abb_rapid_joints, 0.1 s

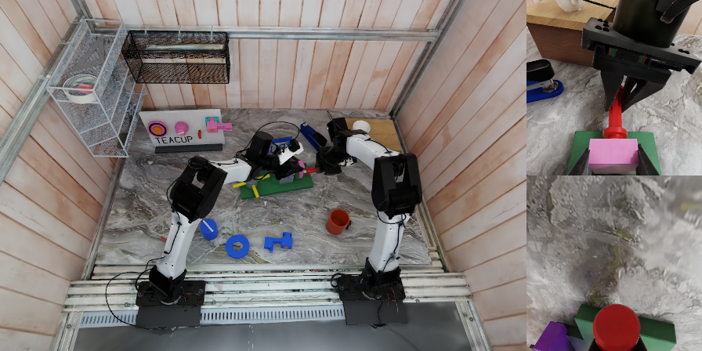R joints 9 117 85 -43 -14 89, 423 -194 44, 19 27 -94, -95 -18 -24, 17. L joints -34 129 84 16 42 19, 411 -110 87, 15 -91 -38, -98 -18 3, 34. Camera -180 50 950, 54 -3 -84, -3 -100 2
T_ROB_R: MoveAbsJ [9.5,116.9,84.7,-43.2,-13.7,89.1], vmax, fine, tool0;
T_ROB_R: g_MoveTo 17.0;
T_ROB_L: MoveAbsJ [-33.8,129.3,83.6,15.6,42.1,19.1], vmax, fine, tool0;
T_ROB_L: g_MoveTo 33.7;

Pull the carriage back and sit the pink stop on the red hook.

T_ROB_R: MoveAbsJ [7.0,116.6,84.9,-43.9,-11.3,87.0], vmax, fine, tool0;
T_ROB_R: g_MoveTo 0.0;
T_ROB_L: MoveAbsJ [-34.0,124.6,84.9,11.7,42.0,19.0], vmax, fine, tool0;
T_ROB_L: g_MoveTo 0.0;
